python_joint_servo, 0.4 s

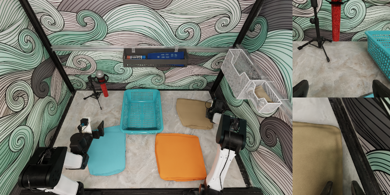R joints -19 127 77 5 12 -9, 515 -511 23, 61 -42 -68, -33 -91 26, 23. L joints 0 91 12 72 7 -2, 369 283 127, 99 -12 -12, -12 -99 6, 90. Camera -89 -14 885, 65 -1 -76, 0 -100 1
right.servo_j([-0.329, 2.210, 1.350, 0.095, 0.204, -0.163])
right.gripper.move(0.023)
left.servo_j([0.001, 1.584, 0.212, 1.252, 0.122, -0.029])
left.gripper.move(0.090)

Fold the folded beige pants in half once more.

right.servo_j([-0.328, 2.216, 1.333, 0.085, 0.202, -0.158])
right.gripper.move(0.000)
